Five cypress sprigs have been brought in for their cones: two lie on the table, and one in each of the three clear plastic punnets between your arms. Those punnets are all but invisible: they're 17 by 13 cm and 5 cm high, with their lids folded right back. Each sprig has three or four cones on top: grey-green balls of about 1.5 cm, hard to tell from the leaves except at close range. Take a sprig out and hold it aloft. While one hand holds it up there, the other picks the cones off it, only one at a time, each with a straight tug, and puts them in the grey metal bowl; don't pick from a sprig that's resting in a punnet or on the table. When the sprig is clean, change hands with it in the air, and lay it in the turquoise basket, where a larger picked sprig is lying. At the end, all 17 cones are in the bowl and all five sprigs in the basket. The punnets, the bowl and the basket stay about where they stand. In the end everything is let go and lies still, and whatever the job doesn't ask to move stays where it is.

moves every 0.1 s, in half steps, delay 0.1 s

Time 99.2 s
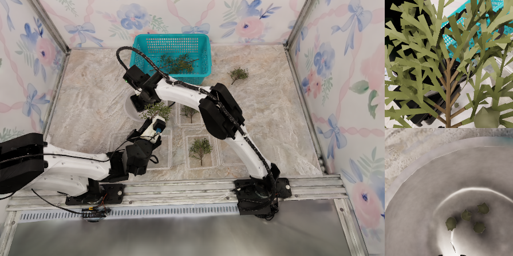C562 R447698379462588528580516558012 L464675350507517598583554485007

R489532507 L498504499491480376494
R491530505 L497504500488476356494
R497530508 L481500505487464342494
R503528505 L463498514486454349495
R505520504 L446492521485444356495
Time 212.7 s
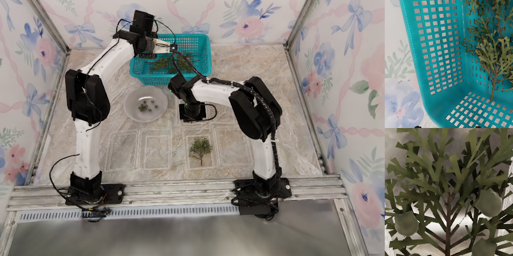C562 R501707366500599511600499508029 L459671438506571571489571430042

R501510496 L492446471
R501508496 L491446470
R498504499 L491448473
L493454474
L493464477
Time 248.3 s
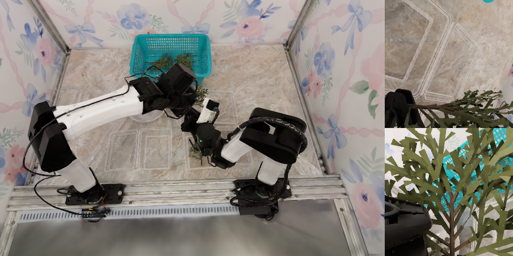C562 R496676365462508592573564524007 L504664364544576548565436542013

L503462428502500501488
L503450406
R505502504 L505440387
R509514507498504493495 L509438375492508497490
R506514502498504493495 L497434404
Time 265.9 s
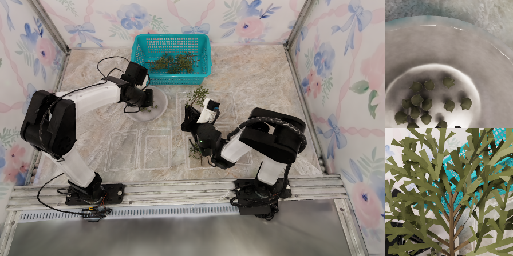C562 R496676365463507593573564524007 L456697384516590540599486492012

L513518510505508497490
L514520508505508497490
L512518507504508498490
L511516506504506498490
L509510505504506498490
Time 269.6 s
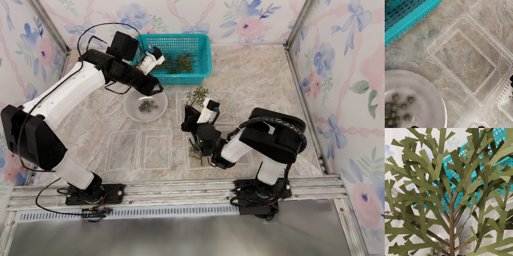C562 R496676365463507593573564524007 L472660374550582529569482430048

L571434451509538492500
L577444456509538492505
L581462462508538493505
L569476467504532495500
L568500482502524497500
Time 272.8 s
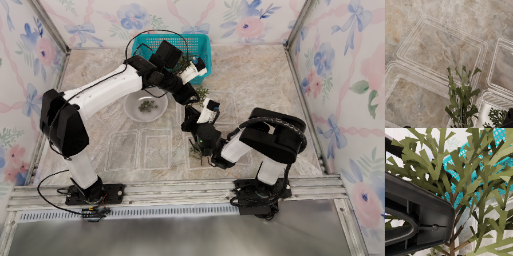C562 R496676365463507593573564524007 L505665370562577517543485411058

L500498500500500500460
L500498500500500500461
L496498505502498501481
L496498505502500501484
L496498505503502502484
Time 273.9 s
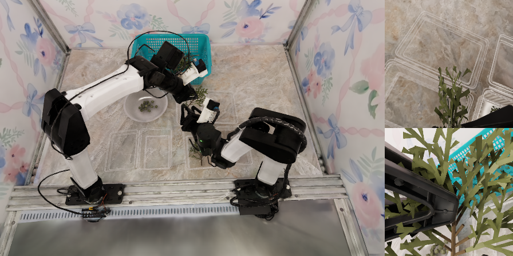C562 R496676366463507593573564524045 L505666370561578516542486410016

L502492497
L502494497
R506496482496496499507 L502494497
R513492467494494498507 L502496497
R522492439486488492510 L502496497
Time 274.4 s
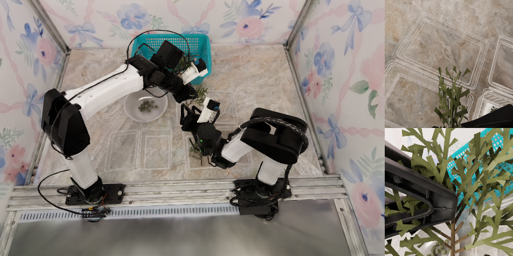C562 R497674365463507592572565525049 L505666370561578517542486410016

R530508422476486481507 L502496497
R529526431474488477500 L502496497
R529550444464492464496 L495490513504500501490
R530580452457494451495 L488482529509500505490
R526578457457496448492 L478470554515502510490
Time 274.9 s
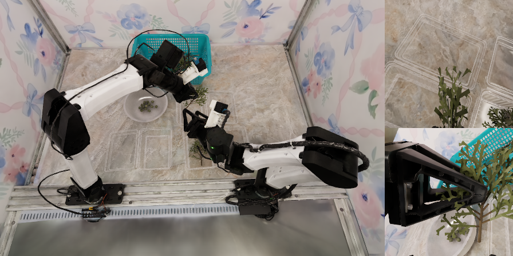C562 R500667351453517587571566525054 L505664370562577517542486410016

R522562462462496455495 L470472571520504516490
R523564464465496457500 L464480576523506523490
R524562466466496458495 L458494574523506528490
R523552464467496464495 L455500574524506531490
R521538463469496468500 L454502575525506533490
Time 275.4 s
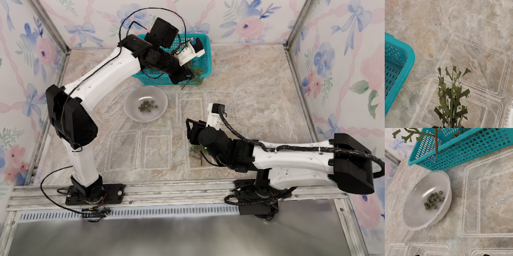C562 R502672346455540580581556517046 L501654385559576527542500409016

R522534462471496469500 L453510580528506532490
R525532461471496469500 L451516581531504532490
R526532464472496471500 L456520575529504531490
R526530464471496469491 L460524580532502527490
R525530461471496469491 L461522586536502526490
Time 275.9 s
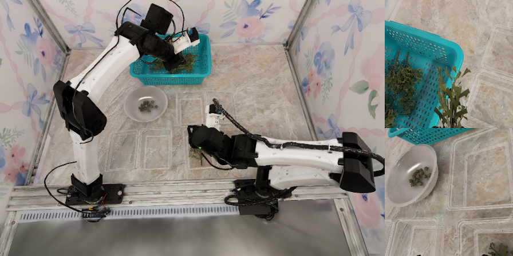C562 R503674340459557571587548512043 L494653400549578540539521410016

R523530464472496471495 L465520584536502523490
R524534463471496469500 L466518592538500522490
R528536461470496467500 L469522598540500524490
R526530464473496469500 L471522592537500521490
R526530464473496469493 L470520596540500521490
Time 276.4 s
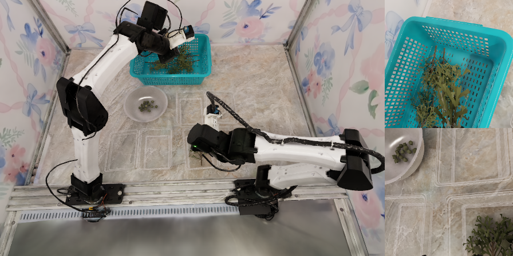C562 R505676334464572559592539509037 L487655414541574554534542416016

R527532463472496468493 L468516599541500519490
R526532467472496471500 L470516593538500520490
R526534467472496471500 L470528593538500522490
R527536468471496469500 L469538595536500526490
R525536471473496469500 L472536587534500524490
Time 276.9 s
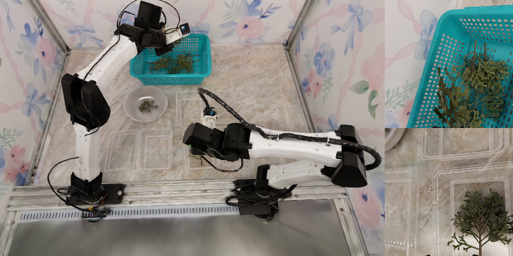C562 R506679329471584546596528508031 L481656430536564568529562427016

R525536474475498470500 L475554577529500528490
R526536477475498470500 L479566570525500533490
R526534480475498470500 L483574563521500534490
R526534480474496472500 L486592550513500538490
R526534480474496472500 L488600539508498539490
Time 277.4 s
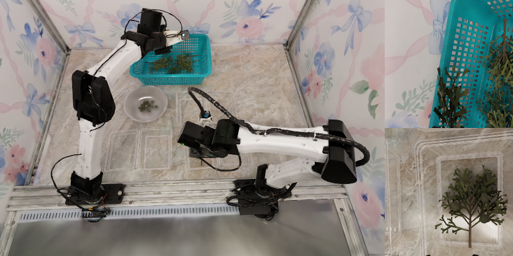C562 R507683324481592533598518507031 L478666442528560575517574435016

R526530480478494473500 L489584530506498535490
R523528480480494474500 L494566523507498531490
R524524483483494476500 L497550520507498526490
R524522486484496478500 L500540520508498522490
R524518489488498480500 L505530517506498518490
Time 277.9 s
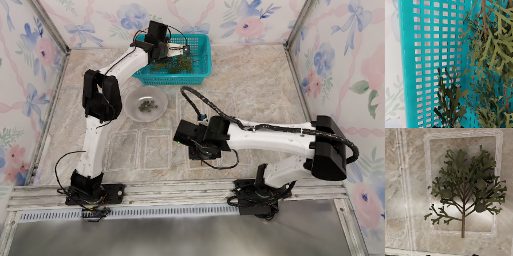C562 R508687322488597522599510508030 L474683445516565574503575434016

R523518490488498480500 L506528515506498515490
R522516492489498481500 L504528511505498514490
R523516493489498481500 L502530507505498514490
R523514493491498483500 L502532507503498512490
R523514493491498483500 L504530508503500512490
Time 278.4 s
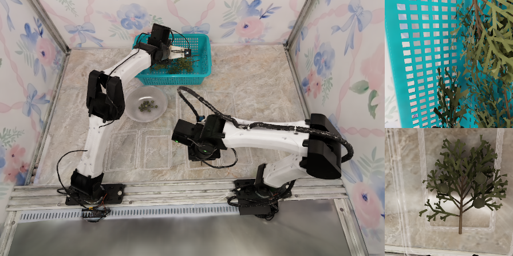C562 R508689320491598517599507509030 L474686446512565575498575434016

R522514492491498483500 L505532509503500512490
R523514493492498481500 L505530509503500512490
R522512494494500482500 L505524507503498510490
R524510496495500483500 L505516504502498507490
R522510497495500486500 L505514504502498507490
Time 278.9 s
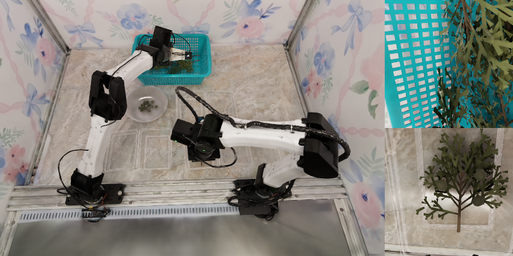C562 R509690320493599514599505510030 L475690447511566574495575434016

R522510497495500486500 L505512504503498505490
R518508496497500488500 L503514502502498507490
R512506497497500490500 L504516501501498506490
R507502498 L504516501
L503512502
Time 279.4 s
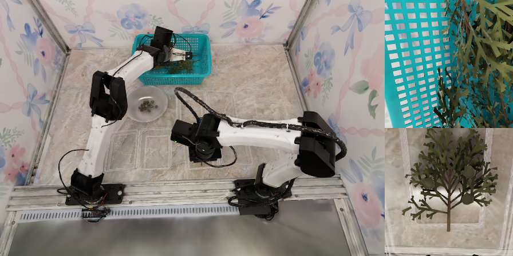C562 R511691319499599512600499510030 L475690447509566575494575434016

hold
hold
hold
hold
R498516503 L501492506500502500527
R498532506502502501500 L503486510500500500527
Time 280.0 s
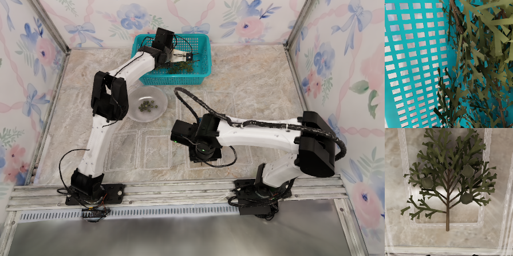C562 R511691319500599512600499510030 L475691448508566575493575435018

R501556506 L500478497500500500521
R503576502 L493476477
R500572503 L489464453
R495560503 L490432439
R492544504502504507500 L492390443
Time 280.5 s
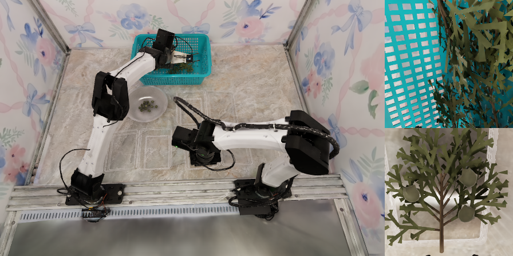C562 R512701319502599511599497510030 L475694446507568573491573433042

R493536502503504505500 L494360452509500495500
R497532500 L491366460507498495500
R500528500 L485396460
R503524500 L483432464
R504520501 L484442465
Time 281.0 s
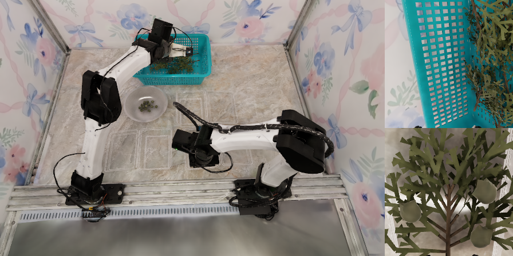C562 R511706319500599512600499509030 L475676440509565576491576436042

R506518499 L486436466
R506516499 L488426470
R508516499 L490418474505498494500
R508516499 L489418476505496494500
R510516497 L490426477505496494500
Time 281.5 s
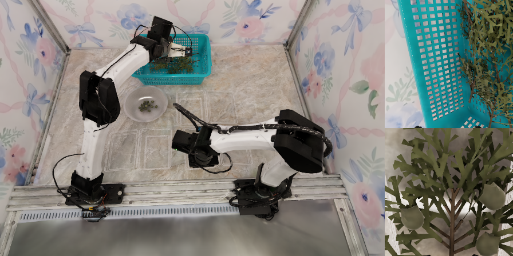C562 R510707320499599512600500509030 L474673437508567574490574433042

R510514497 L489434476504496495500
R510512497 L488438473504498495500
R510512497 L487438472504498495500
R510512497 L487444475504498495500
R508510499 L489456476
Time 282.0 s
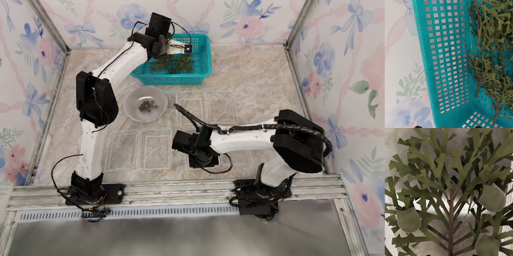C562 R511708319499599512600500508030 L474668436508566575491575435042

R503506500 L489470479
L489476479
L489478479
L489476479
L491474483
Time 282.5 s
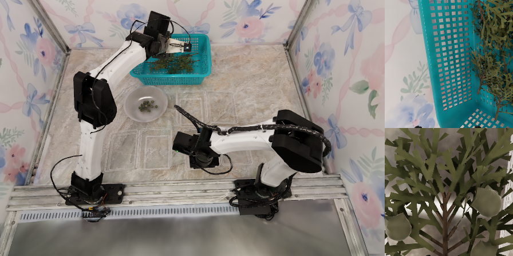C562 R511709319500599513600499507030 L474666435508565575491576435042

L496476489
L497488495
L500504497
L500512500
L500512500
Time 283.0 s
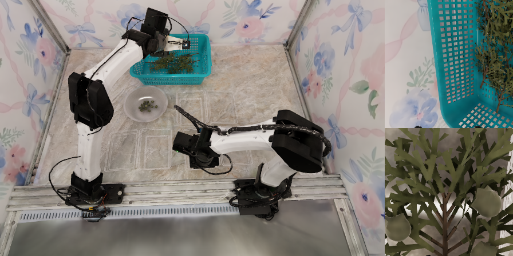C562 R511709319500599513600499508030 L473662433509565576493576436042

L500508500
L502508501
L502506501
L500506503
L502506501
L502506501
L502504501
L500504503
L502504501
L502504501
L502504501
L502504501
L502504501
R500500500499500502470 L500504503
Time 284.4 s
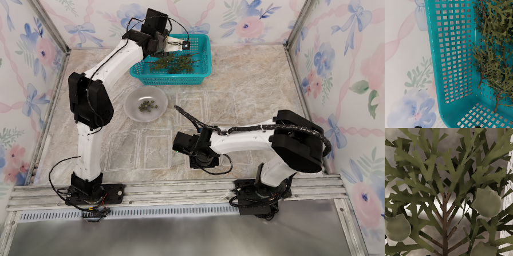C562 R511709319500599513600499508030 L473663433509565575493576435042

R500500500499500502470 L500504503
R500498500499500502489 L500504503
R500498500499500502495
R500498500499500502495
R500498500500500500495
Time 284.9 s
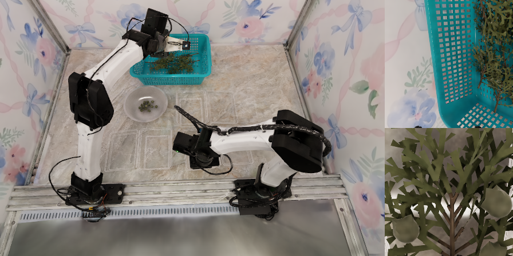C562 R512709319500599513600499508006 L473663433509565575493576435042

R496478502
R493460505
R491430508
R483406512
R485392513
R493416509
R505420507 L500496500
